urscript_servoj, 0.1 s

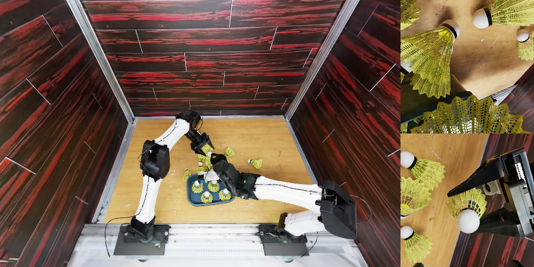R joints 60 81 48 -2 36 -77, 277 -14 192, 83 30 -47, 38 30 87, 64. L joints -25 131 118 -74 42 -43, 368 15 140, -25 -62 -74, 37 -77 52, 53. Camera -118 45 884, 63 2 -77, 0 -100 -2
servoj([1.0437, 1.4096, 0.8384, -0.0271, 0.6205, -1.3488]) # right
rq_move(71) # right
servoj([-0.4366, 2.2811, 2.0649, -1.2961, 0.7392, -0.7534]) # left
rq_move(101) # left

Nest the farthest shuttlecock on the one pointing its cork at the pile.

servoj([0.9834, 1.5301, 0.8937, 0.0946, 0.5357, -1.4042]) # right
rq_move(69) # right
servoj([-0.4364, 2.2848, 2.0765, -1.3036, 0.7369, -0.7488]) # left
rq_move(115) # left
